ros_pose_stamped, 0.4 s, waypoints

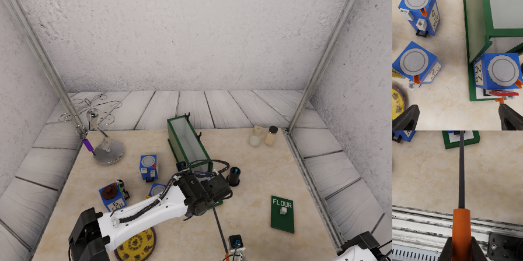R 46 -116 166, 55 9 -83, 13 -99 -2, 20. L 279 11 176, 59 17 -79, 32 -95 3, 94. Camera -75 5 863, 69 -4 -72, -4 -100 2
right_pose: {position: {x: 0.0460, y: -0.1162, z: 0.1661}, orientation: {x: -0.955, y: -0.059, z: -0.290, w: 0.030}}
right_gripper: {position: 0.0197}
left_pose: {position: {x: 0.2794, y: 0.0110, z: 0.1761}, orientation: {x: -0.933, y: -0.158, z: -0.321, w: 0.037}}
left_gripper: {position: 0.0938}

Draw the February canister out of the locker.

right_pose: {position: {x: 0.0231, y: -0.1207, z: 0.1672}, orientation: {x: -0.956, y: -0.043, z: -0.288, w: 0.026}}
right_gripper: {position: 0.0000}
left_pose: {position: {x: 0.2913, y: -0.0670, z: 0.1638}, orientation: {x: -0.937, y: -0.140, z: -0.313, w: 0.062}}
left_gripper: {position: 0.0937}
